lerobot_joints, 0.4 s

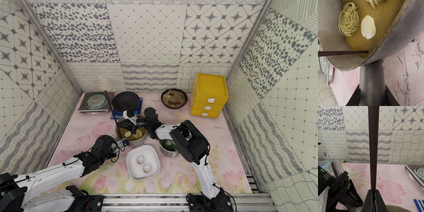R joints 39 128 77 52 -57 -1, 335 152 169, -10 99 1, 99 10 0, 6. L joints -33 70 24 -2 -23 49, 280 203 57, 72 -1 -70, -66 -33 -67, 30. Camera -46 -58 800, 63 -1 -78, 0 -100 1
{"right_j1.pos": 39.0, "right_j2.pos": 128.3, "right_j3.pos": 77.0, "right_j4.pos": 52.0, "right_j5.pos": -56.5, "right_j6.pos": -0.7, "right_grip.pos": 6, "left_j1.pos": -32.6, "left_j2.pos": 70.0, "left_j3.pos": 23.5, "left_j4.pos": -1.5, "left_j5.pos": -23.4, "left_j6.pos": 48.6, "left_grip.pos": 32}

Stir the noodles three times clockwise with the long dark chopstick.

{"right_j1.pos": 35.4, "right_j2.pos": 136.9, "right_j3.pos": 90.4, "right_j4.pos": 51.0, "right_j5.pos": -57.2, "right_j6.pos": -1.4, "right_grip.pos": 0, "left_j1.pos": -32.8, "left_j2.pos": 70.5, "left_j3.pos": 24.0, "left_j4.pos": -2.5, "left_j5.pos": -23.5, "left_j6.pos": 47.9, "left_grip.pos": 0}
